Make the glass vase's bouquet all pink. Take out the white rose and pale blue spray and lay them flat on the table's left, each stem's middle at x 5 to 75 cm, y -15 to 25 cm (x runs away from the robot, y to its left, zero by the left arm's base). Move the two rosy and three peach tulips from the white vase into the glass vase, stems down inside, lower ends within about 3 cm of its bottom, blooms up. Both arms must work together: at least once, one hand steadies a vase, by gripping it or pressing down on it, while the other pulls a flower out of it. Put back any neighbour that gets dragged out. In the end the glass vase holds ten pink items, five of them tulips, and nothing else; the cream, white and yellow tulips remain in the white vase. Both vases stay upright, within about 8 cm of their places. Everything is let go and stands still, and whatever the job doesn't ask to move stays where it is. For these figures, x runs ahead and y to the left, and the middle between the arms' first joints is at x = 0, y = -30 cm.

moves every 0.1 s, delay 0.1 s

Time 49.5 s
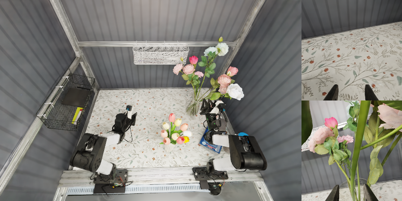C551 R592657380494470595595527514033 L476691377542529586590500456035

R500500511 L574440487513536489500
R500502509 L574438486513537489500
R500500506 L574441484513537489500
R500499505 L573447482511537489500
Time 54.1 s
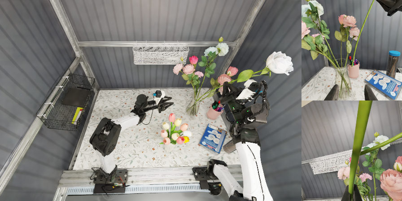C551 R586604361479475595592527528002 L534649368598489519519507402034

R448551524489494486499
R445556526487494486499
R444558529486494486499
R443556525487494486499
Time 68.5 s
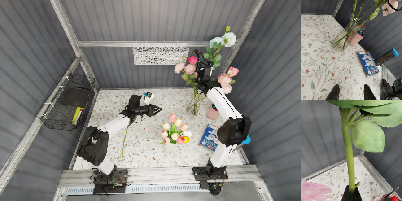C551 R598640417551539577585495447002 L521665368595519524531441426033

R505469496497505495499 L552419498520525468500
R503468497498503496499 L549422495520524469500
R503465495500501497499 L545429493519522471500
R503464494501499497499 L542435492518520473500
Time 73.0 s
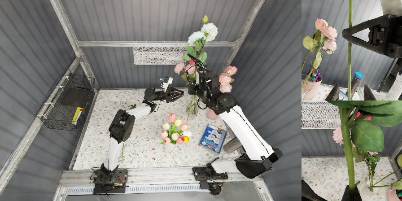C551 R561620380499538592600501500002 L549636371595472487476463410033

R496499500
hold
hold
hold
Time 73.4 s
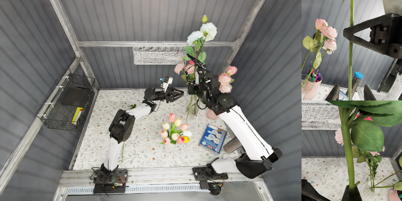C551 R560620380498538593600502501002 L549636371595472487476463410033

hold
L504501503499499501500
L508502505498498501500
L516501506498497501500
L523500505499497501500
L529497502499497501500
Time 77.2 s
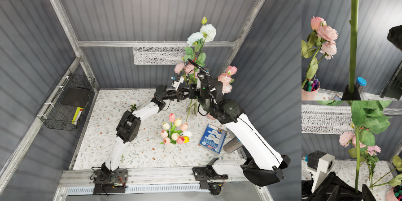C551 R557612364496524597600497504029 L565636371596476489480460411002

R486489438526498488500 L459521501496480519499
R479499441523496489509 L441523496497477522499
R477505443520495490509 L429523499499476523499
R479510445516495491510 L424532500499475524499
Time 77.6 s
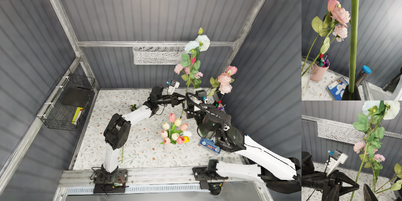C551 R544614341481501598597482519038 L550643367600496507504452412002

R481513446513494492506 L425543499497476526499
R484516447510494492505 L427552496495477527499
R486520447507493492500 L427554494494477528499
R488525448505492491500 L426554493494478528499
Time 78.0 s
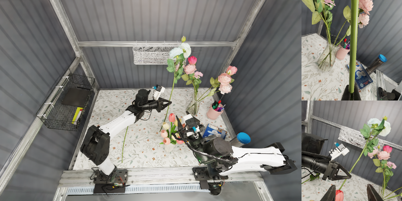C551 R533621320465491593590470531044 L527653364594520529535454419002

R489530449504491489500 L425552492494478528499
R491535453504490488500 L426552491493479528499
R491540455505488486500 L426553489492480528499
R497544466509490485500 L427553489491481527499
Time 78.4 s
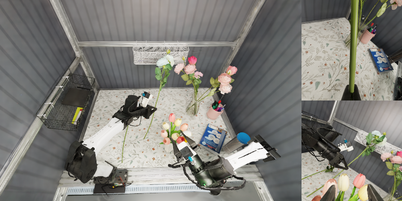C551 R525633301448491585579456543044 L504665361577544546563462432002

R501546476512491484500 L427553488490482526499
R504541490510496488500 L428552489489482524499
R505532498507498492500 L428550489488483523499
R504516502504499496500 L428548492487483522499
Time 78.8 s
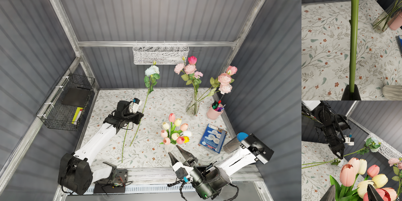C551 R526647295441492580569443544044 L483679358555564553581472449002

R502508501503499498500 L428546493486483520499
R500504500503499498500 L428546494486482519499
R500503500503499498500 L429547494485480519499
R499504499504499497500 L433549496483478518499
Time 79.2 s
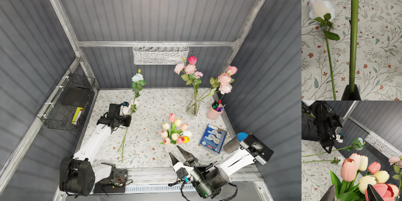C551 R526648295441491580569444545044 L461689358531578553594483470002

R499504499504499496500 L436551498482475518499
R499503499504499497500 L448552500483475516499
R498501499503500498500 L457551502485476514499
L473548502489482510499
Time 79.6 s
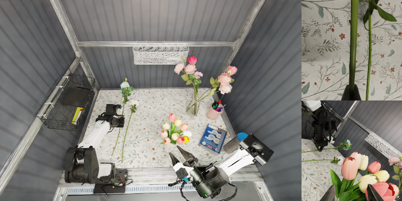C551 R527649295441491580568441544044 L446704359508590543600494492002

L483545504493487506499
L491538501497492503499
L496533500499496501499
L497525496498497501499
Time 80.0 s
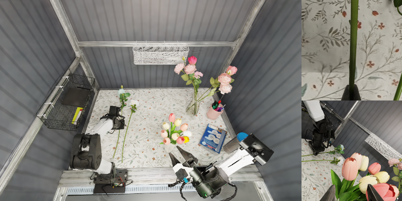C551 R526649295440491580567440544044 L443716359502593537600498499002

L497521493496497501499
L496515494497497501499
L496512494497497501499
L496510494497497501499
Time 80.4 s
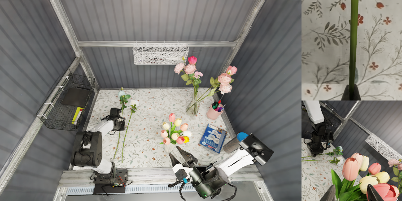C551 R526649295440491579567440543044 L443719358502593536600498499002

L497509495497497501499
L496509495498497501499
L496509495498497501499
L497508495498497501499
L498506497
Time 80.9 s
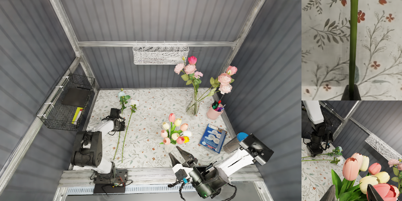C551 R526649295440491579567440543044 L443720357501594534600499501002

L499504499
hold
hold
hold
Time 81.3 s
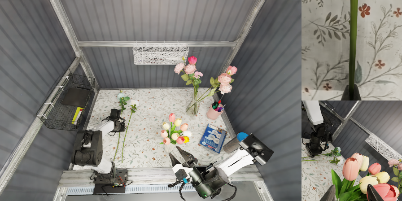C551 R526649295440491579567440543044 L442721357500594533600500502002

hold
hold
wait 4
L500499501500501500526
L500499501500501500526
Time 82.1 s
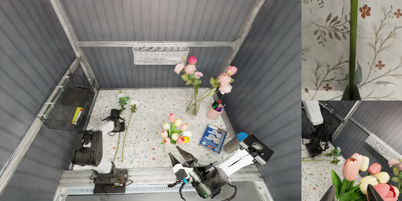C551 R526649295440491579567440543044 L442721357500594534600499503009

L500500499499501500518
L500501497
L500501496
L500500496
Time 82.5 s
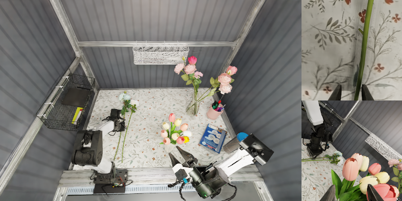C551 R526649295440491579567440543044 L442721358500594535600499503027

L501496490496502499500
L503492483494503499500
L506476484498506497500
L510459488505508495500
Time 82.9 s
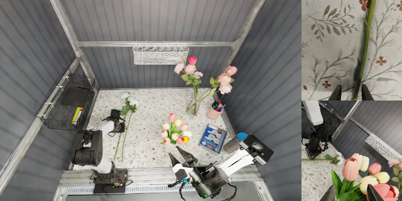C551 R526649295440491579567440543044 L442721353501596529600499501027

L521447500518513491500
L531445508527517488500
L543457506529520485509
L552468502528522484509
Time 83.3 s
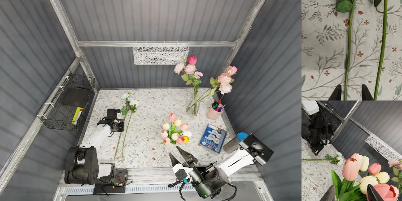C551 R526649295440491579567440543044 L449705354514586549599491488031

L561474500528524483523
L564473501529524482519
L566472498530526481527
L567471497531527481517
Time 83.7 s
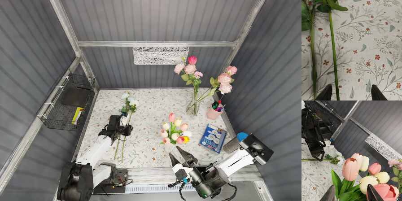C551 R526649295440491579567440543044 L467703350539570559590482462062

L566471491531529481514
L566470487531530481506
L563469482530531481500
L562470478530532482500
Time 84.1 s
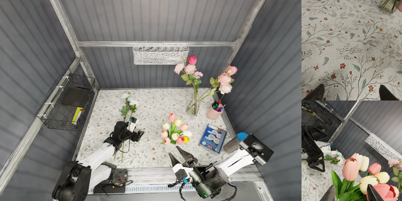C551 R526649295440491579567440543044 L486702344566550556572479433075

L558471473529533483500
L555471468530533482500
L552470464529532482500
L550470460529532481500
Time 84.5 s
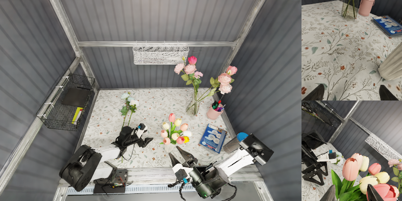C551 R526649295440491579567440543044 L503703334587533537544484412075

L546471460526530482500
L542475460524528482500
L531483469517520487500
L522490479510513491500
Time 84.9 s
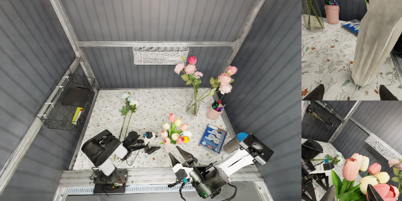C551 R526649295440491579567440544044 L516705321597521513515492401075

L512485492509507493500
L507485497507504494500
L504486498506503495500
L503488498505502495500
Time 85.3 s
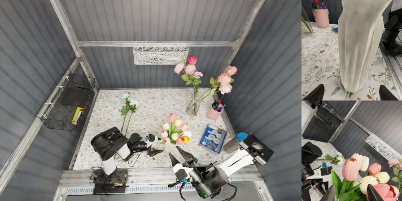C551 R526649295440491579567440544044 L518704319598519510511495401075

L503489498505502496500
L503489498505502496500
L502492498504502497500
L501494499503501498500
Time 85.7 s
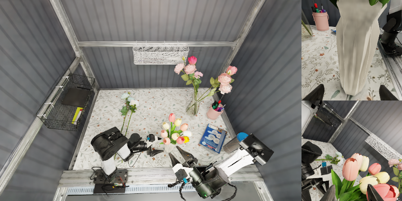C551 R526649295440491580567440544044 L519702319598516509510497401075

L501496500
L501498500
hold
hold
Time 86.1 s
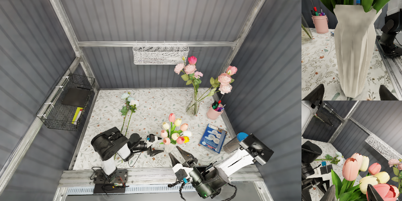C551 R526649295440491580567440544044 L519702319599515509509499400075

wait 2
L503499504500498499500
L506498507501497499500
L515503508500496499500
L521510509498496501500
L524515507497496503500
L523515507496496503500
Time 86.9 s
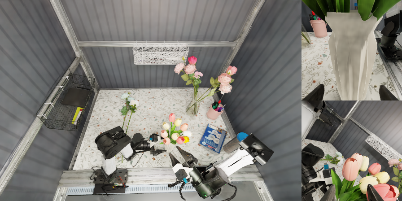C551 R526649295440491580567440544044 L526701319599513508508502400075

L517512504496498502500
L512512502496499502500
L505511502496498502500
L501509502496498502500
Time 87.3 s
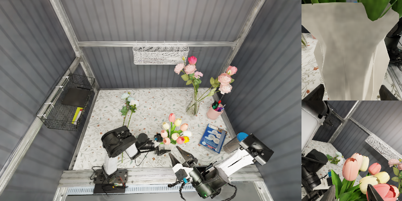C551 R526649295440491580567440544044 L532702319599512507506502400075

L499509503496497502469
L499509503496497502469
L499508503496498502483
L499509503496498502484
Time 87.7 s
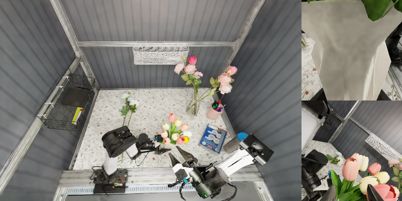C551 R526649295440491580567440544044 L532702319599512507507502400061

L499509503496498502484
L499508502497498503484
L498508502497498503490
L498508501497499503490
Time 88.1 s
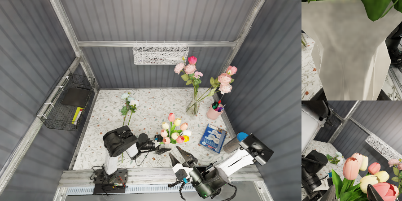C551 R526649295440491580567440544044 L532702320599511507507501400061

L498508501498499503490
L498508500498499503490
L498508500498499503490
L498508500498499503490
L498508500498499503490
L499508499498500503490
L498508500498500503490
L498508500498499503490
L499507499498500503490
R496503498501498499500 L499507499498500503490
R491506497502497499500 L499507499498500503490
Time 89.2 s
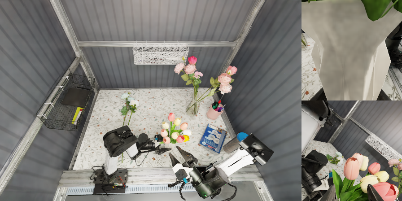C551 R526649295440491579567440544044 L532702320599511508508501400061

R488509501501495498500 L499507499498500503490
R486511506501494499500 L499507499499500503490
R484509513500494499500 L498507500498500503490
R481509514500494499500 L498507500498500503490
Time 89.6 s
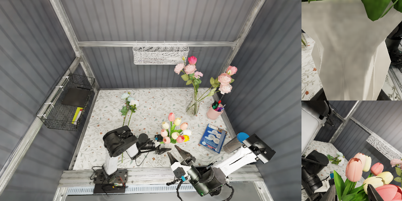C551 R524651297440491579568441545044 L532702320599511508508501400061

R478507515501494497500 L499507499498500503490
R478502516501494498500 L499507499
R481498516500495499500 L499507499
R483496515500496501500 L499507499
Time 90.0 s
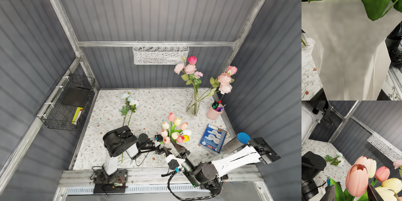C551 R519652306440492579567440544044 L532702320599511508508501400061

R489496511500498501500 L499507498498500503490
R493497509500500500500 L499507499499500503490
R497497504 L498507499499500503490
R498497502 L498507500498500503490
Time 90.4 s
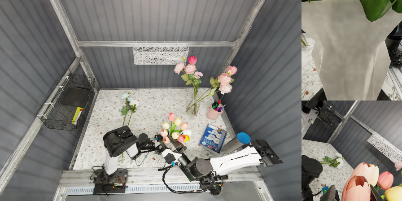C551 R517651309440492580568441544044 L532702320599511508508501400061

R498498500 L498507499498500503490
L499507499499500503490
L499507498499500503490
L499507499
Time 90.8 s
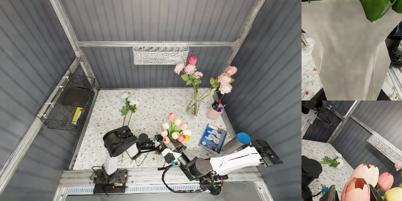C551 R517651309440492580567441544044 L532702320599511508508501400061

L498507499498500503490
L498507500498499503490
L498507499498500503490
L498507499
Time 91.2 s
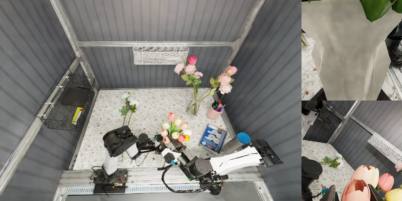C551 R516650309440492579567441545044 L532702320599511508508501400061

L498507500499500503490
R501500500500500501460 L499507499
R501500500500500501460 L499507498
R500501500500500500475 L499507499498500503490
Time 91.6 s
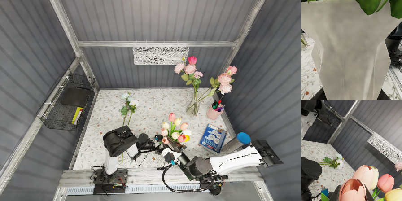C551 R516650310440491579568441545026 L532702320599511508508501400061

R500501500500500500475 L499507499498500503490
R500501500501500500475 L498507499498500503490
R503494500502503500490 L498507499498500503490
R506486500504507500490 L498507499498500503490
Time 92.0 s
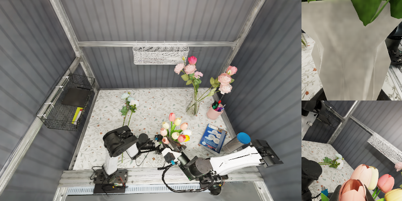C551 R516650310440491580568441545026 L532702320599511508508501400061

R505475496506509499490 L499507499498500503490
R503465493507511498490 L499507499498500503490
R501457491506511497490 L499507498498500503490
R500454490505510497490 L498507499498500503490
